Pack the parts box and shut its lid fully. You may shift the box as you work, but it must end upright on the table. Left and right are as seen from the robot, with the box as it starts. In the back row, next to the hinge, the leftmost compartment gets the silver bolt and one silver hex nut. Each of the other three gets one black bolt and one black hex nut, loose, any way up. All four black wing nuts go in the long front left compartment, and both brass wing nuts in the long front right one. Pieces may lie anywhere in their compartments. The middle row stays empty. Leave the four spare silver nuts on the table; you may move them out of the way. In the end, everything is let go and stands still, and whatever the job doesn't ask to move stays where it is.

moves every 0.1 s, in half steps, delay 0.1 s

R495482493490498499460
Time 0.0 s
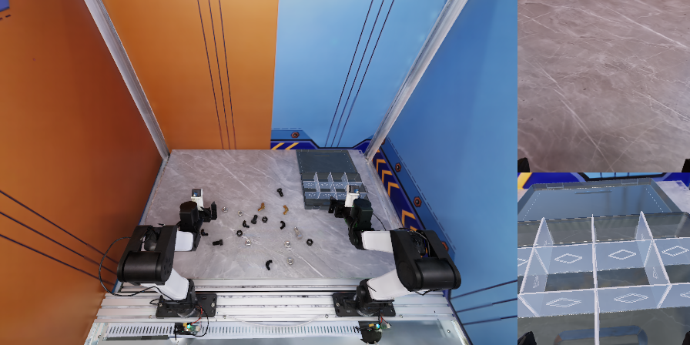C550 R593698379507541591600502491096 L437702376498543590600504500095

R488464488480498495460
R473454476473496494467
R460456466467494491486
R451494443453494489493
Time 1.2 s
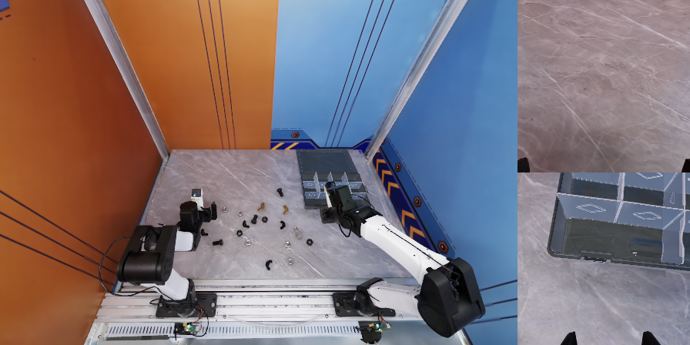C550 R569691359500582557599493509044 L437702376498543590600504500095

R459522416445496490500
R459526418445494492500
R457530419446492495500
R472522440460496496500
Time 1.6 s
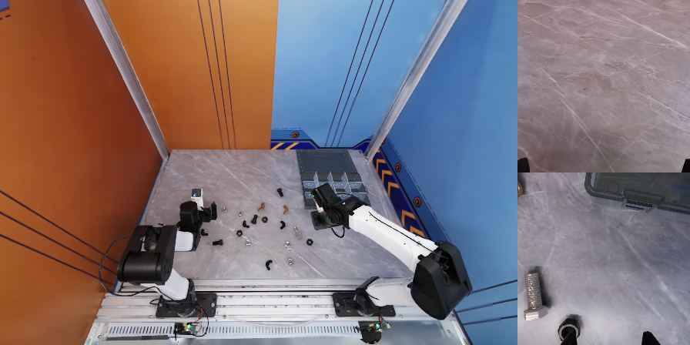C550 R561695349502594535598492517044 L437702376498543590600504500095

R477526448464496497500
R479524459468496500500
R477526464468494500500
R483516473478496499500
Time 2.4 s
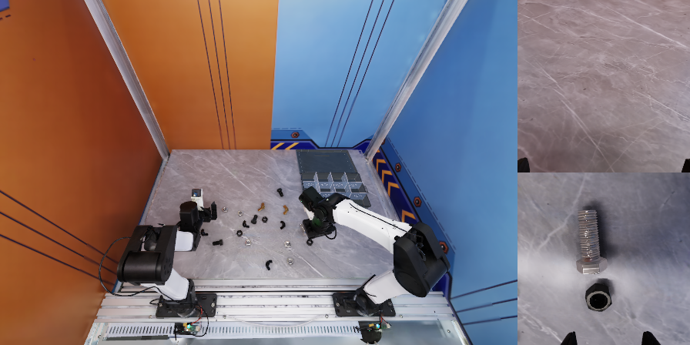C550 R555703339501600509597497523044 L437702376498543590600504500095

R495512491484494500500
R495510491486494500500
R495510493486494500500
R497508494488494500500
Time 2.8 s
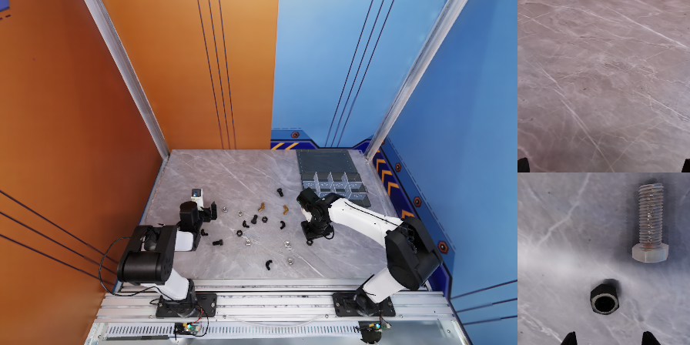C550 R554707338501600504597498525044 L437702376498543590600504500095

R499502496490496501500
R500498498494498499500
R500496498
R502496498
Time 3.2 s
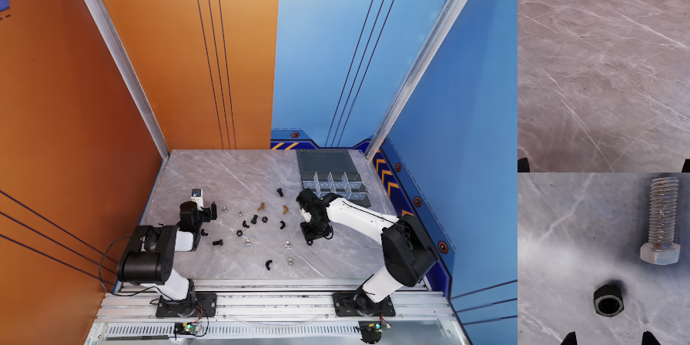C550 R554708338501600501596499526044 L437702376498543590600504500095

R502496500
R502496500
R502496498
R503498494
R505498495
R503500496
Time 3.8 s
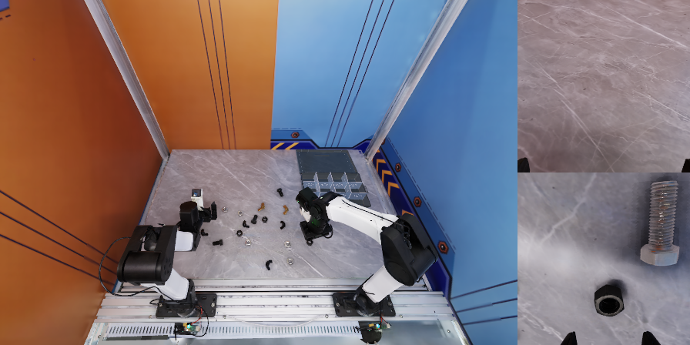C550 R554707338501600500596499527044 L437702376498543590600504500095

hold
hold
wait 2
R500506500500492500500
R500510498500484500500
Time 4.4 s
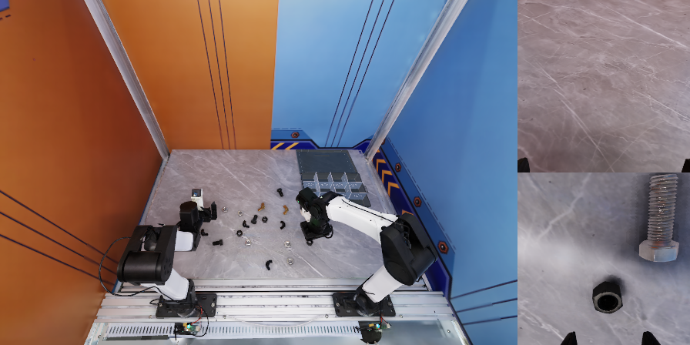C550 R554707337502600499596499527044 L437702376498543590600504500095

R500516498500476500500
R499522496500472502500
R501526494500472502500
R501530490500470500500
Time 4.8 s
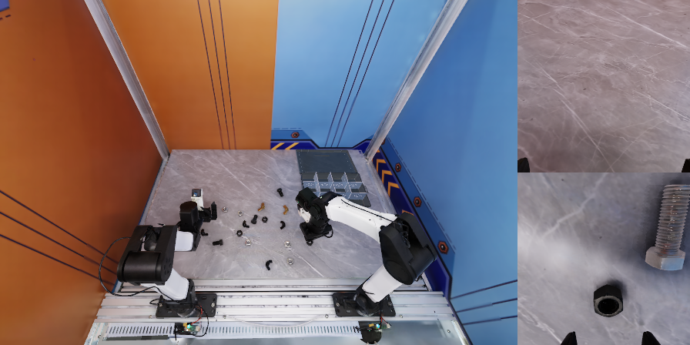C550 R554708338501600499593499537044 L437702376498543590600504500095

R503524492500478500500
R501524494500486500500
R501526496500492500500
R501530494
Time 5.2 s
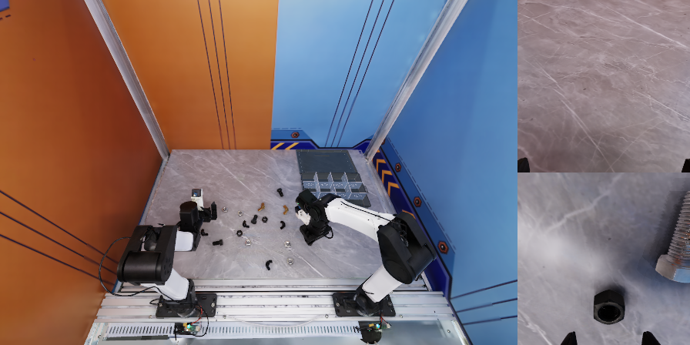C550 R554711337501600499589500546044 L437702376498543590600504500095

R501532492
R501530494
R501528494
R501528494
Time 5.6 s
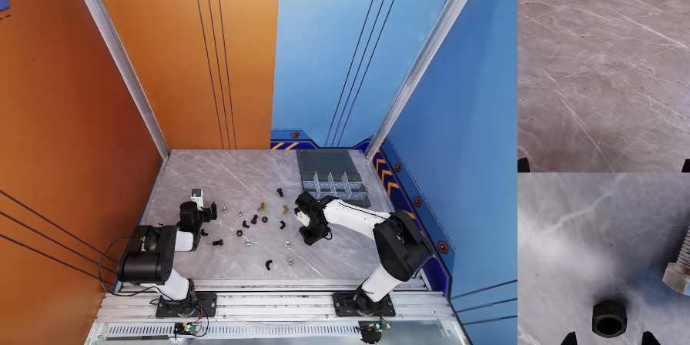C550 R554714337501600499589499547044 L437702376498543590600504500095

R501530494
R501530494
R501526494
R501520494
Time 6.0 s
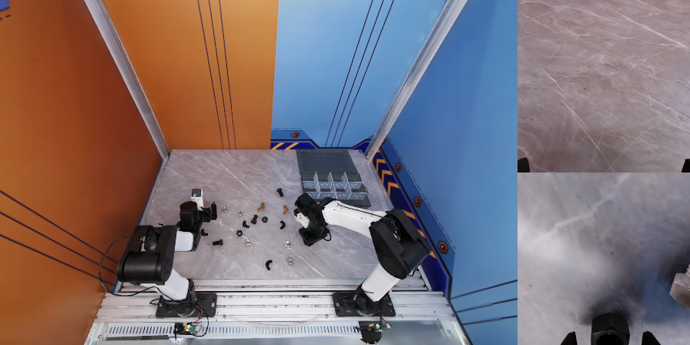C550 R554717337501600499588499547044 L437702376498543590600504500095

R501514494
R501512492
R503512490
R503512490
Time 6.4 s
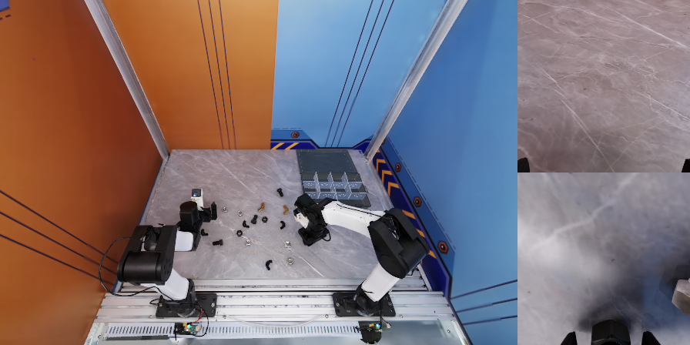C550 R554717338501600499588500547044 L437702376498543590600504500095

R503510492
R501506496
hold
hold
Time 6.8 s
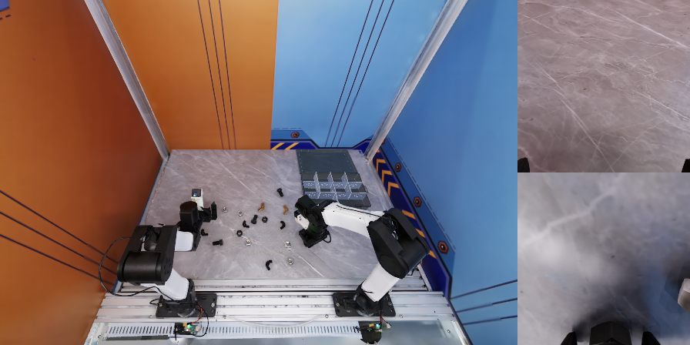C550 R555719337501600499588500547044 L437702376498543590600504500095

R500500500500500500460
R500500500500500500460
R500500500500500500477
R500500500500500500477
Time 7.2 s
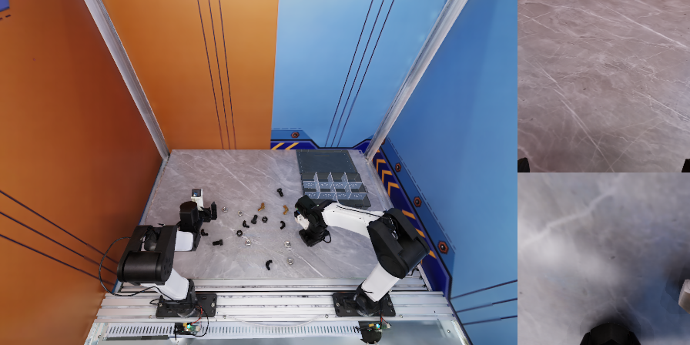C550 R555719337501600499588500547023 L437702376498543590600504500095

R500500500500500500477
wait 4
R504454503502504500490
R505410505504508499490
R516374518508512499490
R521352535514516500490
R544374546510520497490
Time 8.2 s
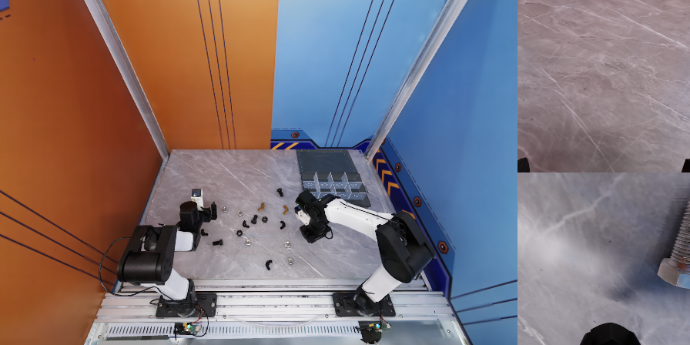C550 R554708339500600501589500545023 L437702376498543590600504500095

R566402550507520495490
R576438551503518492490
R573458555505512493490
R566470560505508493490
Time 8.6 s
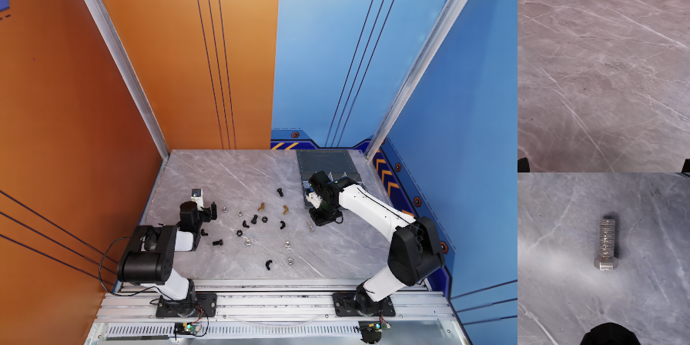C550 R562695348500600506594498534023 L437702376498543590600504500095

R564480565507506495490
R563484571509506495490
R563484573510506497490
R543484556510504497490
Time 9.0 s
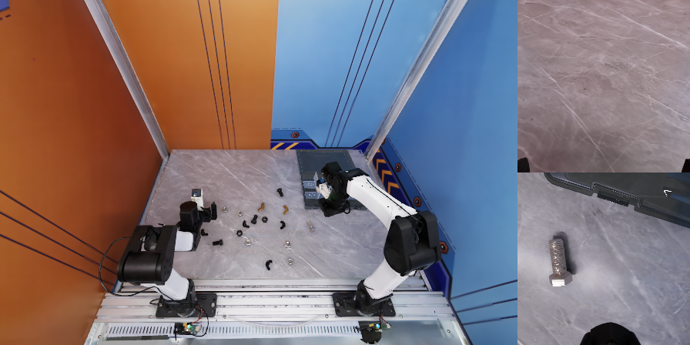C550 R573694357501600506596497528023 L437702376498543590600504500095

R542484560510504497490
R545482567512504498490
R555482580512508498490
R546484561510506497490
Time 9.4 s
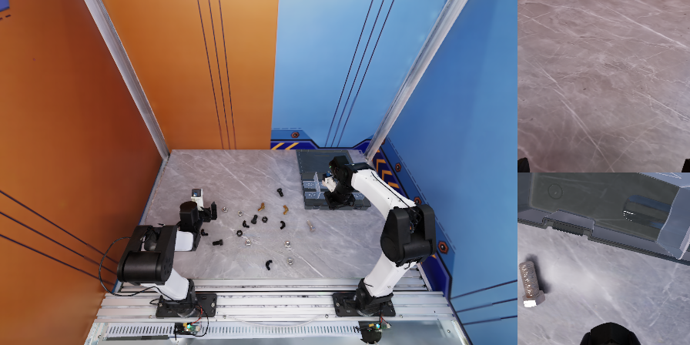C550 R580694366502600508597496525023 L437702376498543590600504500095

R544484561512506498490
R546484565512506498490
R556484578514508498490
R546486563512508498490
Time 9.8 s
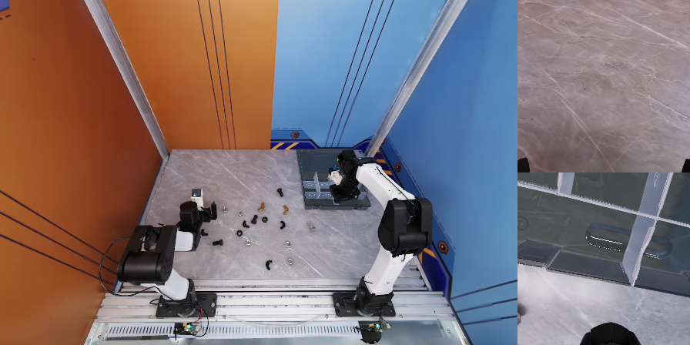C550 R587694374502599511598495521023 L437702376498543590600504500095

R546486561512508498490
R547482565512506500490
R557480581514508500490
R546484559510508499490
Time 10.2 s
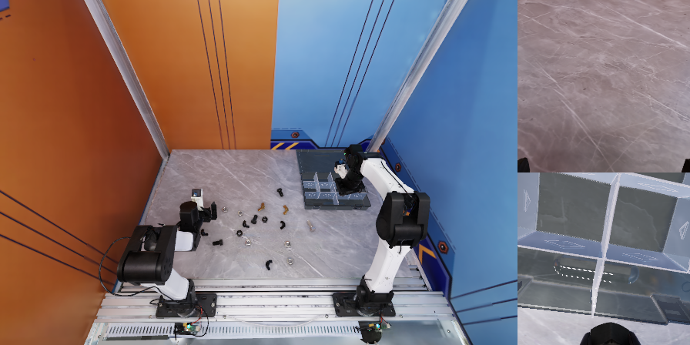C550 R594694383503599515599494516023 L437702376498543590600504500095

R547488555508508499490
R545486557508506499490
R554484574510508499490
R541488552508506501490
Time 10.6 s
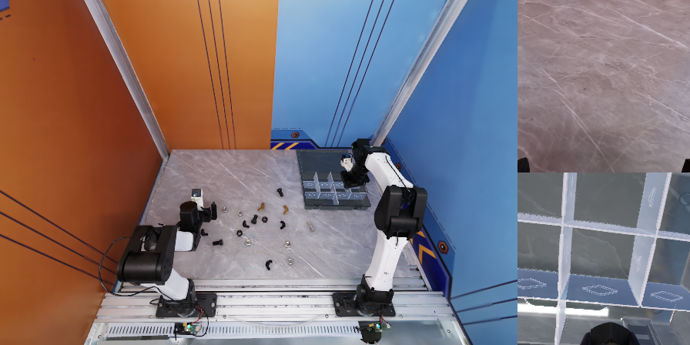C550 R602694393504598518599493511023 L437702376498543590600504500095

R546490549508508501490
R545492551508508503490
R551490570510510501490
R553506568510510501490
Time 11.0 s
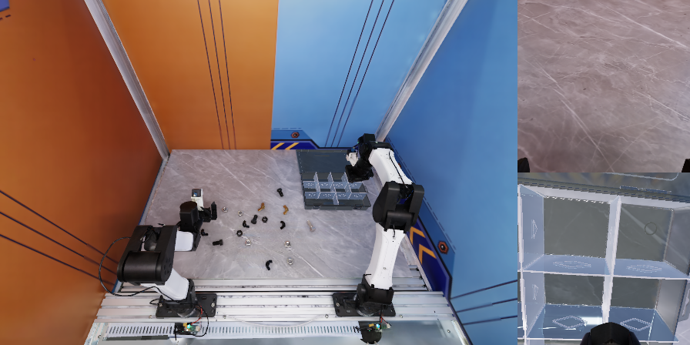C550 R609694402505598521600493506023 L437702376498543590600504500095

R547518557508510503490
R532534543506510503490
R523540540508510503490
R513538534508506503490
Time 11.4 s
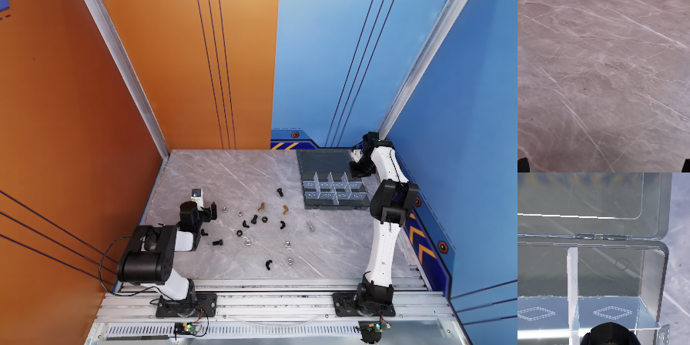C550 R616700410506597522600494502023 L437702376498543590600504500095

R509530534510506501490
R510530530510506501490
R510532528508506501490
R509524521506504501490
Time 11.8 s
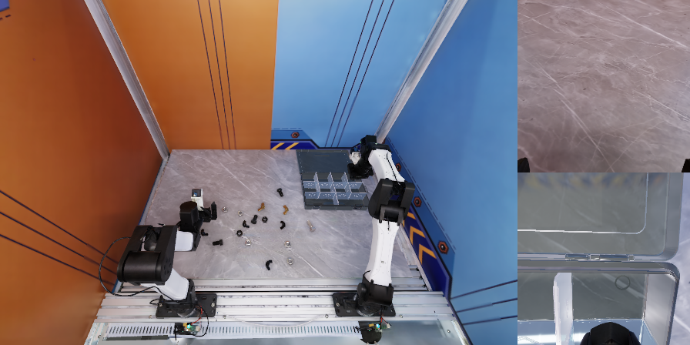C550 R617706413506597524600494501023 L437702376498543590600504500095

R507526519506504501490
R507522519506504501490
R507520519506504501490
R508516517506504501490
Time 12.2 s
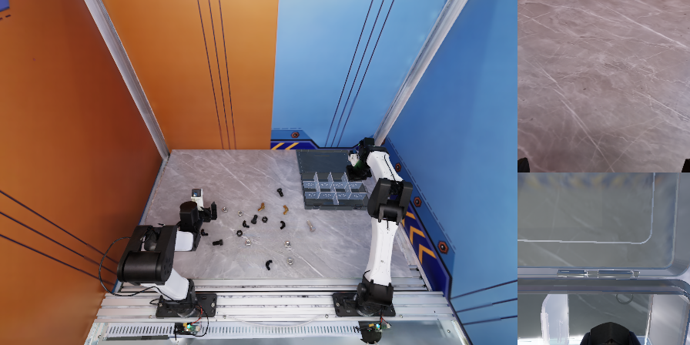C550 R617710414506597524600494501023 L437702376498543590600504500095

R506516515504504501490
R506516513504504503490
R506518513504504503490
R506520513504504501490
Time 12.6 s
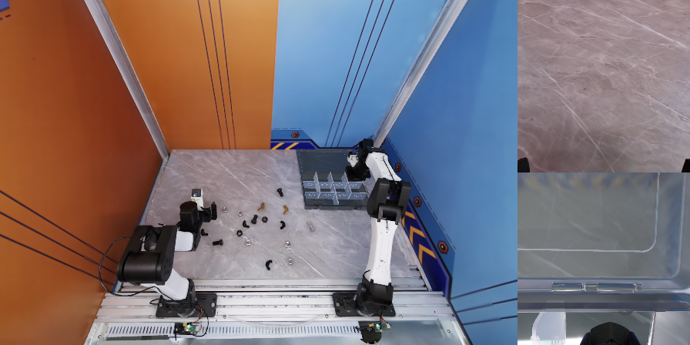C550 R617712415506597524600494501023 L437702376498543590600504500095

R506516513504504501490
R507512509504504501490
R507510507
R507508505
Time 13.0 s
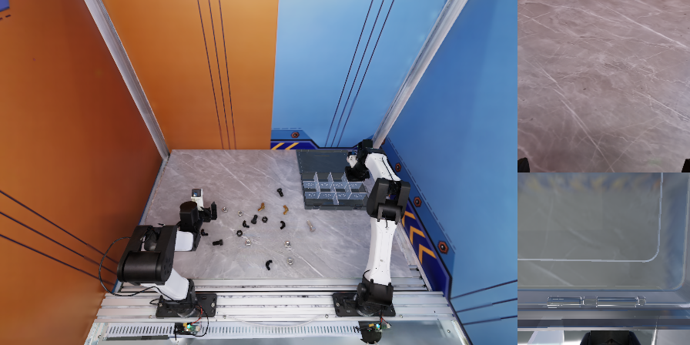C550 R618714416506597525600494501023 L437702376498543590600504500095

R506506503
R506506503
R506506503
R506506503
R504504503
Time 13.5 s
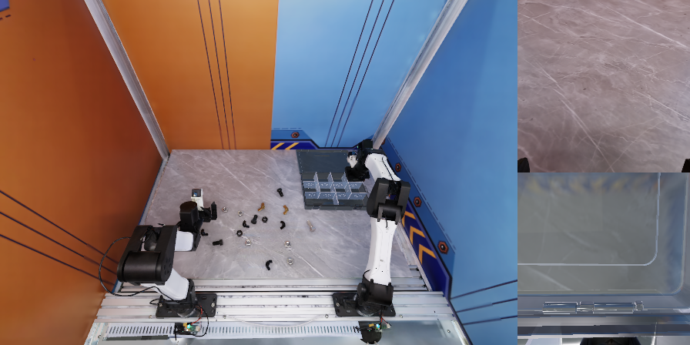C550 R618714417506596526600494500023 L437702376498543590600504500095

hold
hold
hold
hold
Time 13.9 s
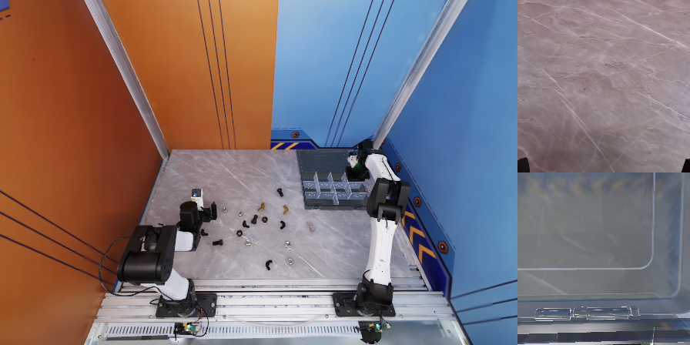C550 R618715417506596526600494499023 L437702376498543590600504500095

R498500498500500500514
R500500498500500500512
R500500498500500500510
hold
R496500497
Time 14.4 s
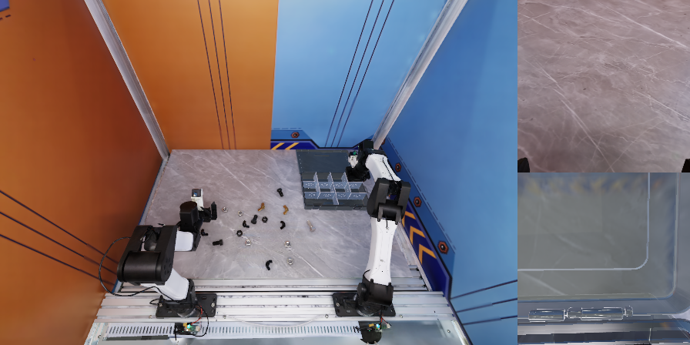C550 R619715417506596527600494499034 L437702376498543590600504500095

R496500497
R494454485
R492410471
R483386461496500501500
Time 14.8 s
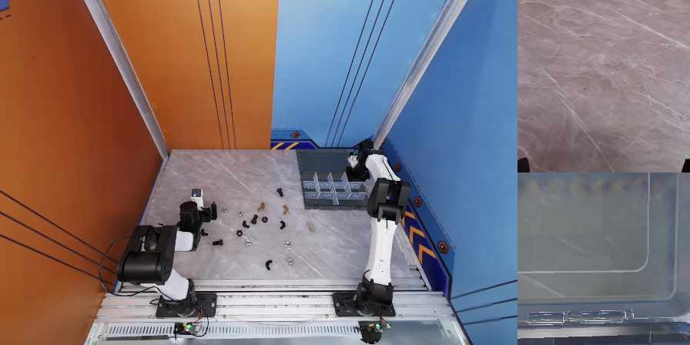C550 R619715417506596526600494498034 L437702376498543590600504500095

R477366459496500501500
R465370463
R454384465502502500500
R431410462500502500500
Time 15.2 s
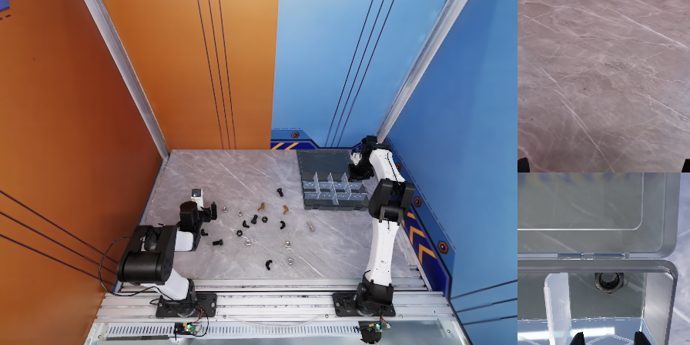C550 R617704411505598521600496498034 L437702376498543590600504500095

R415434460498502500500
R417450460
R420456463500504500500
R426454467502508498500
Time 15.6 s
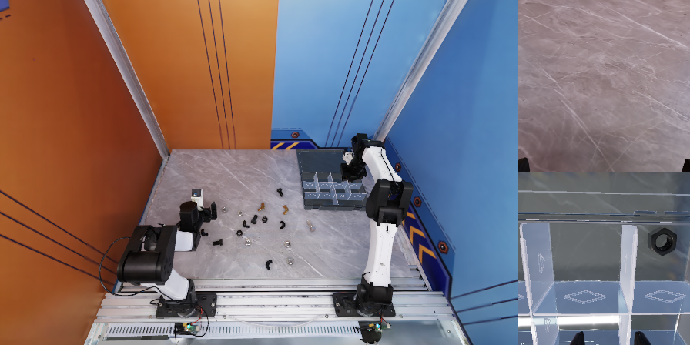C550 R603699404502599516600498499034 L437702376498543590600504500095

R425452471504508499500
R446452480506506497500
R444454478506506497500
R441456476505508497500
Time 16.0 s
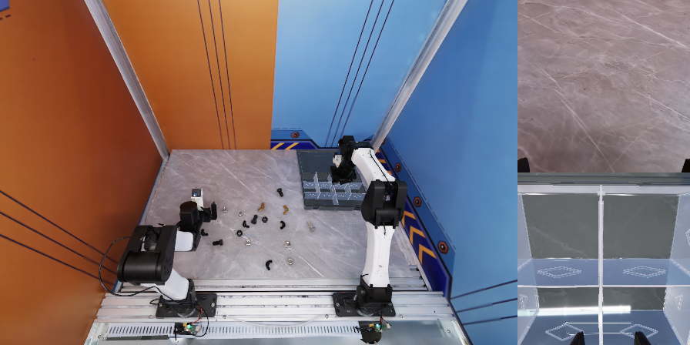C550 R591699399501599512600499498034 L437702376498543590600504500095

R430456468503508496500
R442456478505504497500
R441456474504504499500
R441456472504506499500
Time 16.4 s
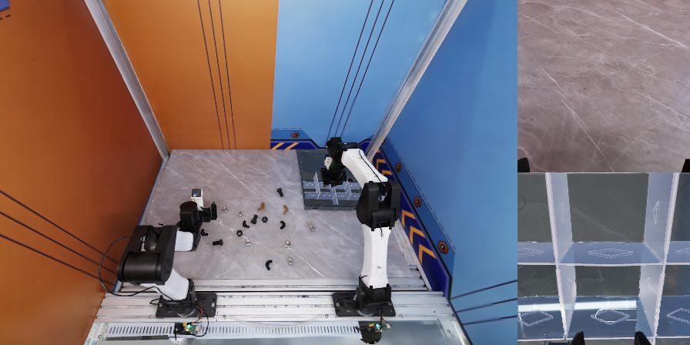C550 R580699396502599510600498498034 L437702376498543590600504500095

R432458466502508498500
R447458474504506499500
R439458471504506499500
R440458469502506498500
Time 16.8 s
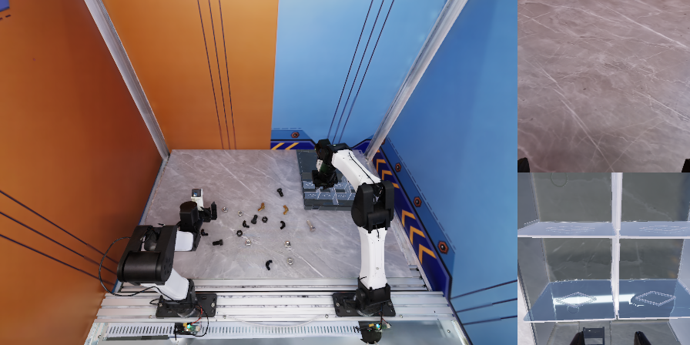C550 R569698392502600507600499496034 L437702376498543590600504500095

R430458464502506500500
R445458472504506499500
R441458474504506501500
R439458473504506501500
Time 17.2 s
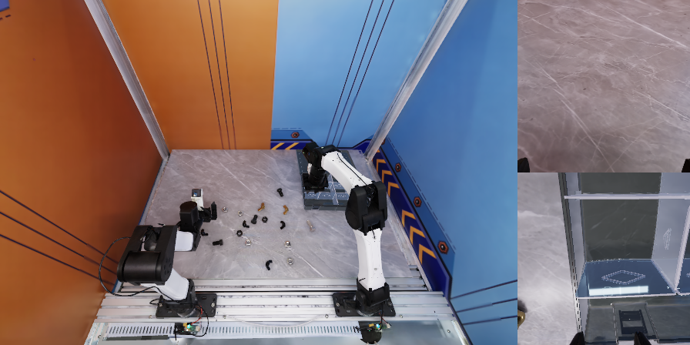C550 R559699386502600504600498495034 L437702376498543590600504500095

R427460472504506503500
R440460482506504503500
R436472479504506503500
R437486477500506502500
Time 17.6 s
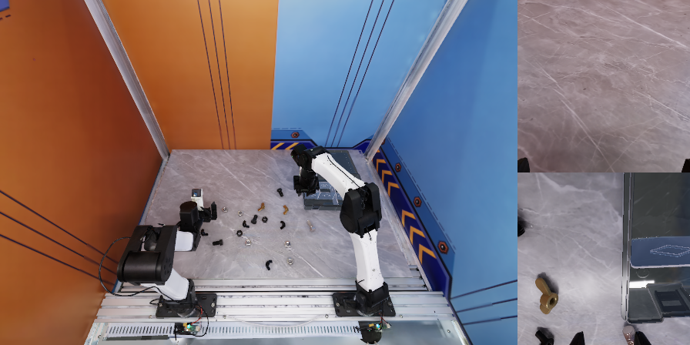C550 R549697382502600502600498495034 L437702376498543590600504500095

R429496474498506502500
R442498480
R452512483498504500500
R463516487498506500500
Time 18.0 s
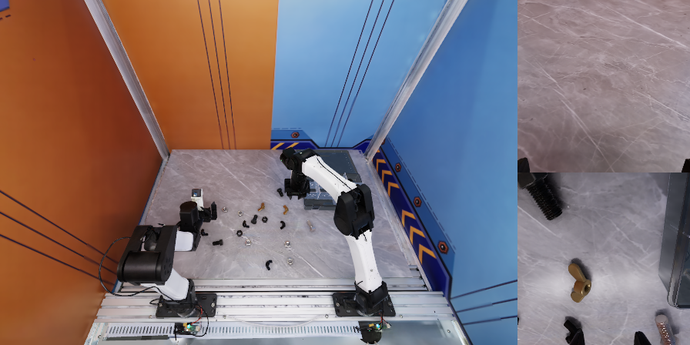C550 R539698378501600501600499493034 L437702376498543590600504500095

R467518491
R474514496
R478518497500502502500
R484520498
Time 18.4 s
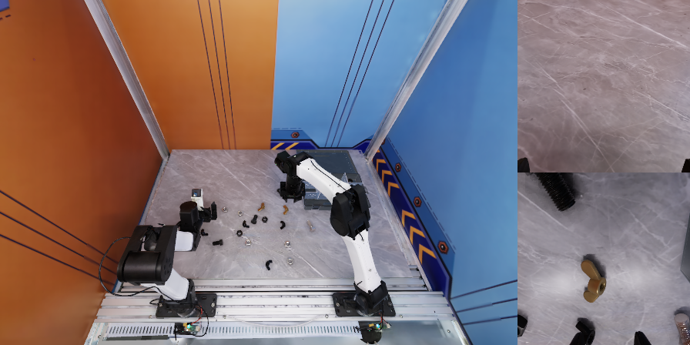C550 R535701376501600499600498491034 L437702376498543590600504500095

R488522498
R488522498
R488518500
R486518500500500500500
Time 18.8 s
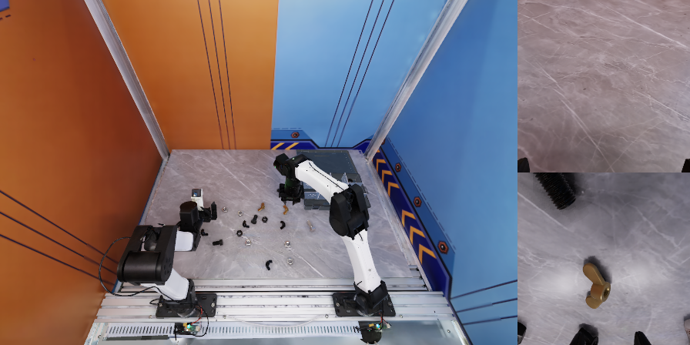C550 R535704376501600498599499490034 L437702376498543590600504500095

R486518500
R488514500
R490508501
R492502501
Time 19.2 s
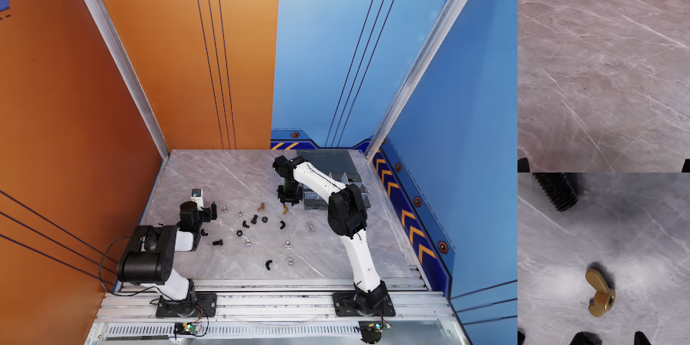C550 R534707376501600497599499490034 L437702376498543590600504500095

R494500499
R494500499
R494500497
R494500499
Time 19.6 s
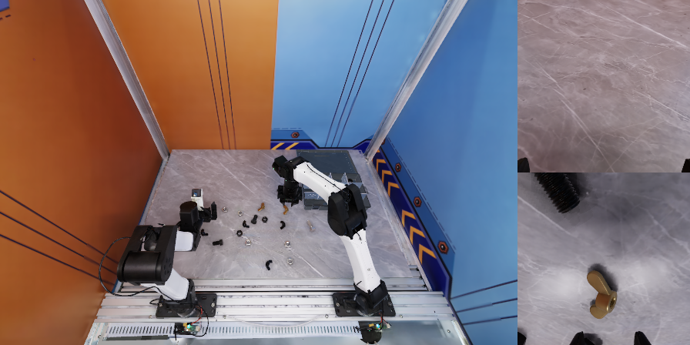C550 R533707376501600497599499490034 L437702376498543590600504500095

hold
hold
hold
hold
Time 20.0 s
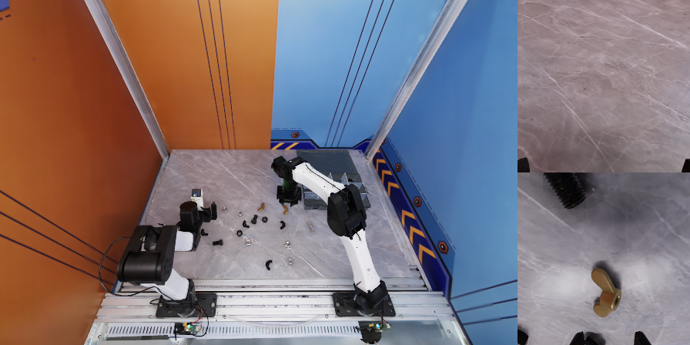C550 R533707375501600498599499490034 L437702376498543590600504500095

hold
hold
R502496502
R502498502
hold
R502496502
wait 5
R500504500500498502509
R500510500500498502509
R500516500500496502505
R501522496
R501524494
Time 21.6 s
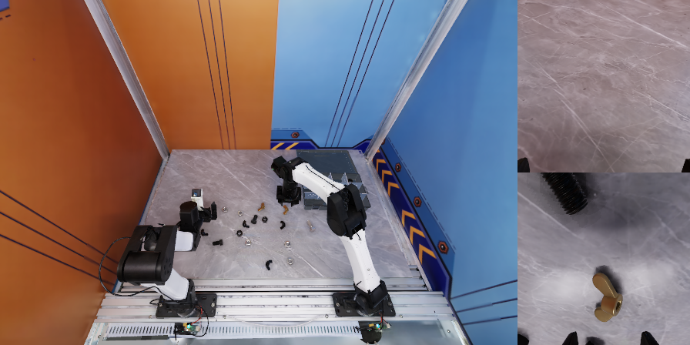C550 R532708376501600499600499490042 L437702376498543590600504500095

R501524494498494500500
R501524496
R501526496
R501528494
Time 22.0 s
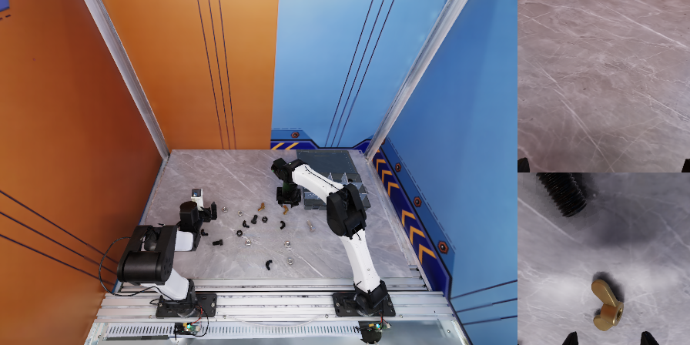C550 R532711376501600499600499491042 L437702376498543590600504500095

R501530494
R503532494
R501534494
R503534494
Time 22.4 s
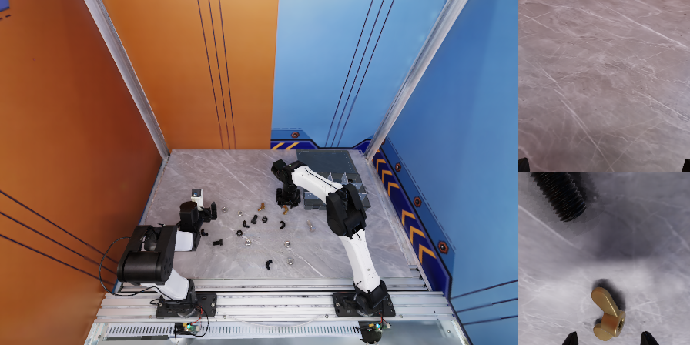C550 R532713376500600499600500491042 L437702376498543590600504500095

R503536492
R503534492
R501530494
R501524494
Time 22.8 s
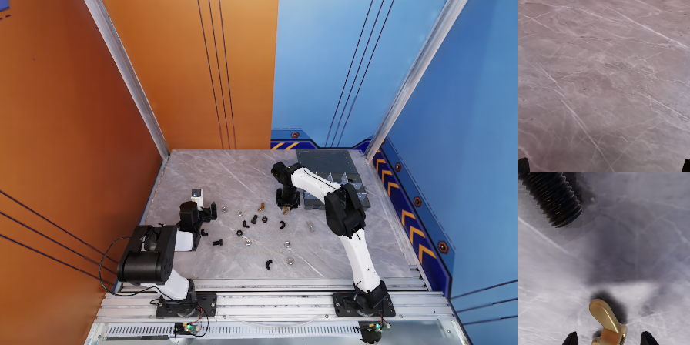C550 R532716376500600499600500491042 L437702376498543590600504500095

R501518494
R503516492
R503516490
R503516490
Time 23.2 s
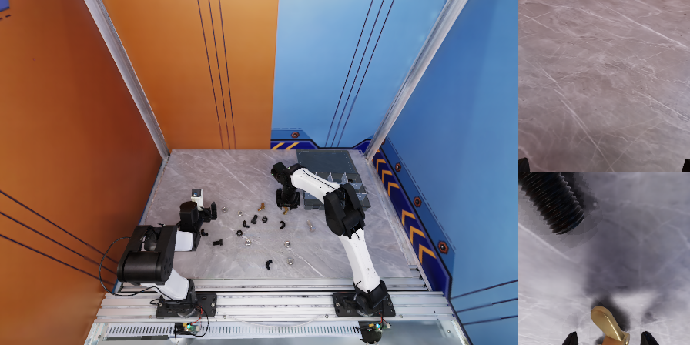C550 R532717376500600499600500491043 L437702376498543590600504500095

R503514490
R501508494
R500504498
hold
